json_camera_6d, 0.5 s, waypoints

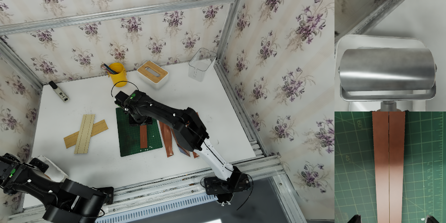R -125 60 902, 1 39 92, 100 -10 3, 57. L -550 253 750, -42 20 89, 51 -76 41, 22. Camera 877, -1 -51 -86
{"right": {"position": [-0.125, 0.060, 0.902], "rotation": [-0.099, -0.915, 0.390, 0.995, -0.096, 0.026], "gripper": 0.057}, "left": {"position": [-0.550, 0.253, 0.750], "rotation": [-0.752, -0.622, -0.216, 0.508, -0.757, 0.411], "gripper": 0.022}}

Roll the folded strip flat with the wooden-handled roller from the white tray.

{"right": {"position": [-0.127, 0.060, 0.903], "rotation": [-0.104, -0.915, 0.391, 0.995, -0.099, 0.032], "gripper": 0.058}, "left": {"position": [-0.564, 0.234, 0.732], "rotation": [-0.669, -0.682, -0.295, 0.548, -0.721, 0.424], "gripper": 0.000}}
